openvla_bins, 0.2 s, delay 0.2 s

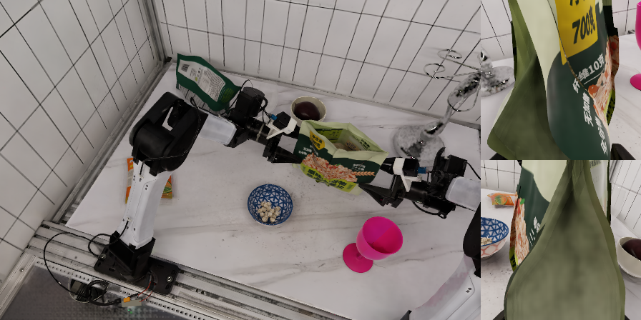R 327 36 807, -89 -33 32, 43 -83 35, 69. L 161 -30 843, 92 39 -10, -39 85 -36, 67. Camera 808, 1 -55 -84

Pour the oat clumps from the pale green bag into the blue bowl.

128 132 133 137 131 126 85 128 132 133 136 130 125 74
